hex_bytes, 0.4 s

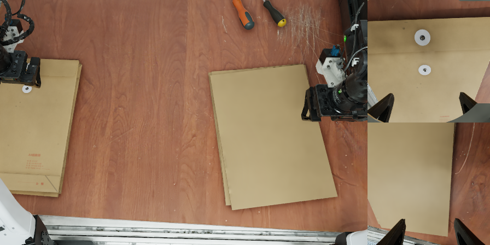R 277 768 290, -17 99 1, 98 17 6, 65. L -401 799 390, 0 100 -2, 100 -1 -8, 93. Camera 878, -2 94 34, 100 2 0

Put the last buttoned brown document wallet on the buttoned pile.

80A80B8127EA7F78064C280E80B816800800800000
